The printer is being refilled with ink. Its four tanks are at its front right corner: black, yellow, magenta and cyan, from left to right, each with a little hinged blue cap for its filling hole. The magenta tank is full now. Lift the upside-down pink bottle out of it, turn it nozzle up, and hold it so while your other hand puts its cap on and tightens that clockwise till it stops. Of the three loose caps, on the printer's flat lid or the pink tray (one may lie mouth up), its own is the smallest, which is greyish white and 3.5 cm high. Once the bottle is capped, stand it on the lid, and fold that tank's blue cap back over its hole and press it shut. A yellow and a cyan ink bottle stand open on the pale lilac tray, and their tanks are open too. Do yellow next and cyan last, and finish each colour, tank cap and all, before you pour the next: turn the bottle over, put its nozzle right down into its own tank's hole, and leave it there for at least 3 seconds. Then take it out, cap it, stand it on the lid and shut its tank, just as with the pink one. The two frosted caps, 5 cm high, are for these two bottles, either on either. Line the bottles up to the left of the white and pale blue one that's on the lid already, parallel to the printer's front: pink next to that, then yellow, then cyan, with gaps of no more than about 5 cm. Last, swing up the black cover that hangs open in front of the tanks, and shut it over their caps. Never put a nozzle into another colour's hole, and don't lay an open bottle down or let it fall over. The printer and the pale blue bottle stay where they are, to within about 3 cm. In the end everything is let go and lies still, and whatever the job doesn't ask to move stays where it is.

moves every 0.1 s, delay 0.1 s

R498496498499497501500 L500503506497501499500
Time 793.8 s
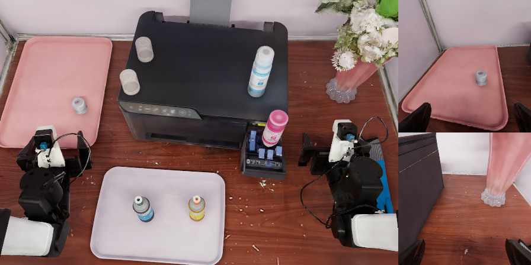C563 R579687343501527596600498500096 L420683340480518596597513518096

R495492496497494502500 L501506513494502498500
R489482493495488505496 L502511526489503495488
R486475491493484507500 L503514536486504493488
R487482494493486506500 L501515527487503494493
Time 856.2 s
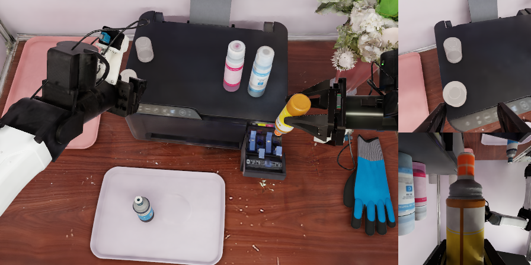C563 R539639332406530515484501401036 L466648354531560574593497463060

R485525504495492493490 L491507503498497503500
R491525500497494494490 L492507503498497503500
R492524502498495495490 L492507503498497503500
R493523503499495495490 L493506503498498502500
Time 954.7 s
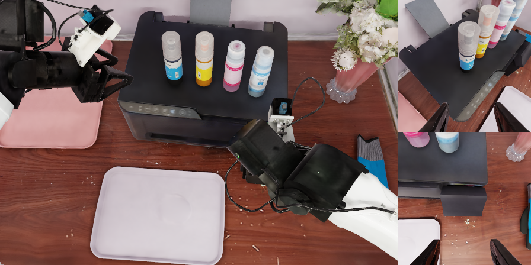C563 R538658317510578561599496489059 L466635350568559545557496418053

R500491500
R499491501
R499491502
R498491502
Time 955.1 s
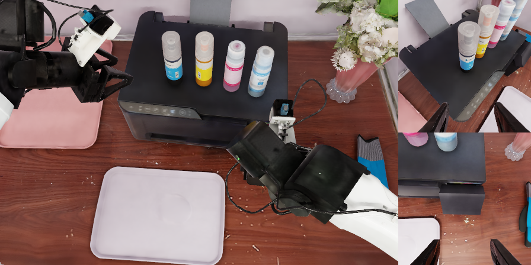C563 R538658317510578561599496488059 L466635350568559545557496418053

R499493502
R499496501
hold
hold
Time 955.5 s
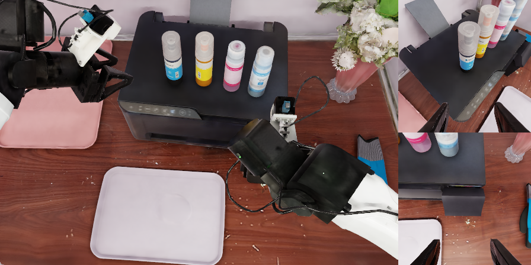C563 R538656318509577563599498488059 L466635350568559545557496418053

hold
hold
hold
hold
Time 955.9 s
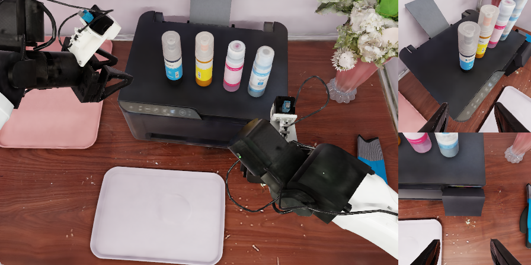C563 R538656318509577563599498488059 L466635350568559545557496418053

hold
hold
hold
hold
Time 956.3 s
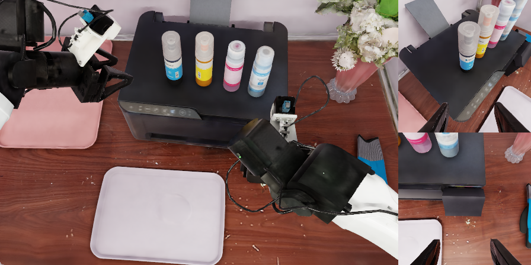C563 R538656318509577563599498488059 L466635350568559545557496418053

hold
hold
hold
hold
